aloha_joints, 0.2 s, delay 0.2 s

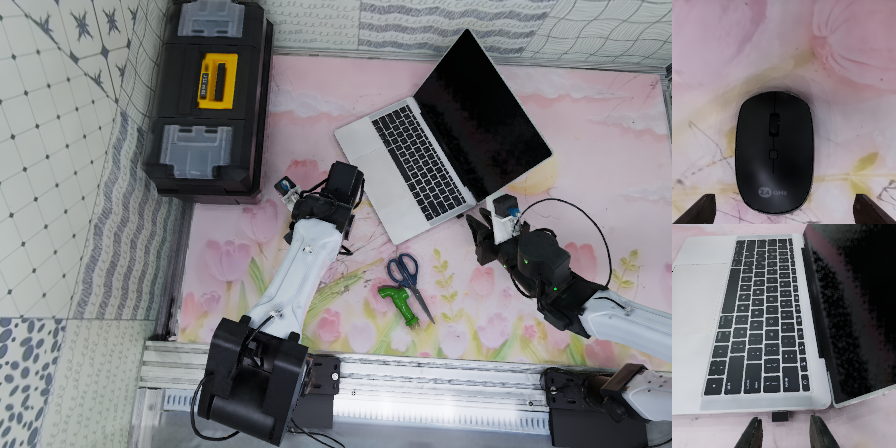R joints 41 93 31 30 13 7, 329 -60 71, 76 39 -52, 46 -89 0, 30. L joints -16 89 56 -50 -15 -60, 284 272 65, 16 20 -97, 72 -70 -3, 79. Camera 113 217 836, 24 2 -97, 6 -100 0
[-0.282, 1.550, 0.971, -0.869, -0.262, -1.043, 0.86, 0.711, 1.628, 0.548, 0.528, 0.224, 0.122, 0.32]

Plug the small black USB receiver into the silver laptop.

[-0.333, 1.465, 1.079, -1.081, -0.281, -1.100, 0.88, 0.729, 1.567, 0.515, 0.432, 0.229, 0.137, 0.33]
